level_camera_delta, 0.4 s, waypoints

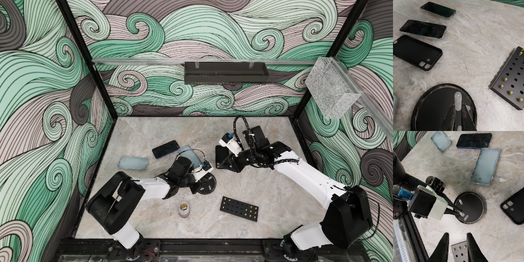R 115 709 418, -68 71 17, 57 37 74, 22. L 50 827 405, 77 56 31, 40 -4 -92, 10. Camera 908, 0 77 64, 100 0 0

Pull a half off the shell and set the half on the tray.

R476532490493494495499 L507465497518480478497
